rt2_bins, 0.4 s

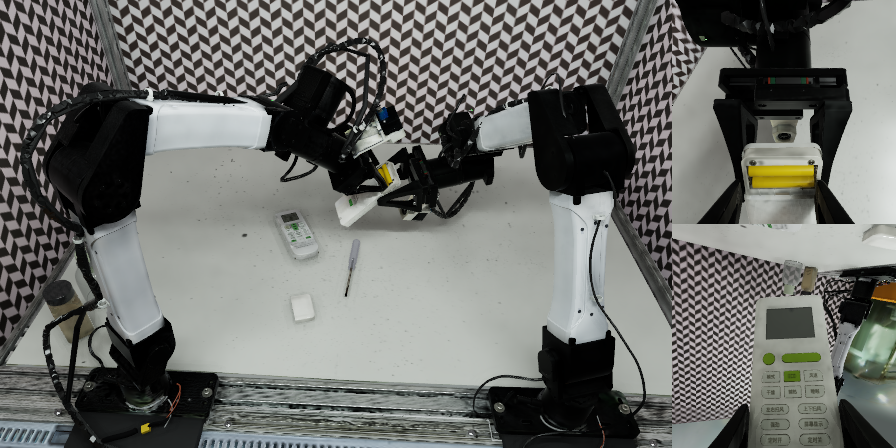R 329 -37 166, -24 96 -15, -94 -27 -21, 55. L 322 -29 199, 35 -70 -63, -94 -27 -23, 47. Camera -393 4 707, 75 4 -66, 5 -100 0

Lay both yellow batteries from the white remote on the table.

0 127 129 129 129 129 130 220 128 127 128 128 128 128 128
